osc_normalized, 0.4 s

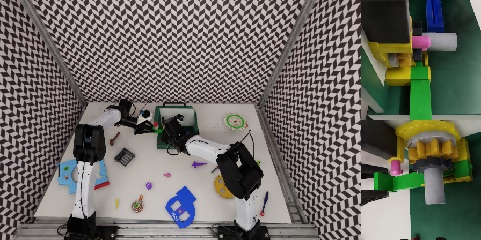R 416 16 112, 63 37 -69, -6 -86 -51, 20. L 486 99 74, -1 -88 -48, -100 1 1, 22. Camera -109 -52 870, 64 0 -77, 0 -100 0

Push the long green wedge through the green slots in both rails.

[0.000, 0.000, 0.000, 0.000, 0.000, 0.000, 0.57, -0.002, -0.008, 0.004, 0.006, -0.012, 0.001, 0.31]
